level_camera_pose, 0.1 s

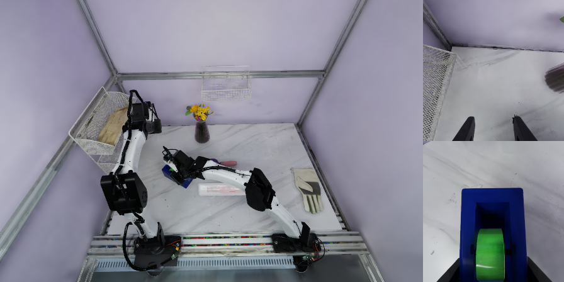R -187 788 447, -53 78 33, 52 0 85, 58. L -299 624 629, -7 68 73, 100 1 9, 40. Camera 888, -1 76 65, 100 1 0
R453697362447578533552500585058 L425656407493568573600501509040

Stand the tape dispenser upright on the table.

R442690361434568532544500590046 L426657407493569572600501509039
